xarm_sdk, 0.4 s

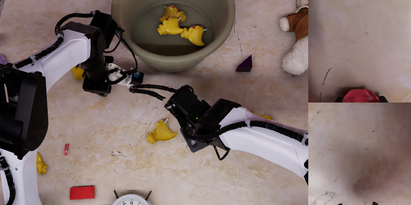R 254 -90 40, 29 -5 -96, 43 -88 18, 31. L 389 180 19, -2 0 -100, -100 10 2, 36. Camera -7 -1 850, 39 4 -92, 2 -100 -4
right.set_servo_cartesian([254.2, -90.1, 40.4, 169.4, -13.3, 28.6])
right.set_gripper_position(277)
left.set_servo_cartesian([389.2, 179.9, 18.6, 179.0, 0.2, -95.6])
left.set_gripper_position(325)

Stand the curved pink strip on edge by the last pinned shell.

right.set_servo_cartesian([260.8, -112.1, 78.4, 163.8, -42.1, 20.4])
right.set_gripper_position(233)
left.set_servo_cartesian([389.1, 179.9, 18.6, 179.0, 0.2, -95.6])
left.set_gripper_position(272)
